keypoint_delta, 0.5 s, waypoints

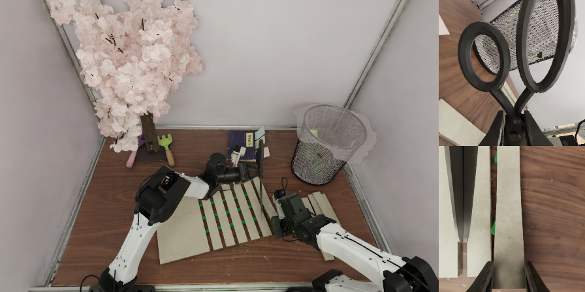R 231 843 380, -12 87 47, 97 1 24, 32. L 170 780 558, 98 8 19, 15 -91 -39, 22. Camera 888, 2 75 66, 100 -2 0

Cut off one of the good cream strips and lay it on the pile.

R500500500532501507469501491 L498500502497523507503483488
